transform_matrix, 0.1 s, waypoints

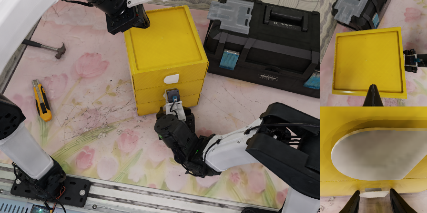R 265 24 39, 85 30 -44, 34 -94 2, 48. L 320 102 314, 32 -48 -81, -93 -33 -17, 0. Camera -107 0 744, 47 7 -88, 16 -99 1
right matrix: 0.410 0.338 0.847 0.265 0.167 -0.941 0.295 0.024 0.897 0.020 -0.442 0.039; gripper: 0.048
left matrix: 0.186 -0.929 0.321 0.320 -0.811 -0.330 -0.483 0.102 0.555 -0.170 -0.814 0.314; gripper: 0.000

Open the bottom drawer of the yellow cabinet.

right matrix: 0.402 0.339 0.851 0.266 0.154 -0.941 0.302 0.026 0.902 0.010 -0.431 0.043
left matrix: 0.189 -0.928 0.322 0.320 -0.812 -0.332 -0.480 0.101 0.552 -0.171 -0.816 0.314
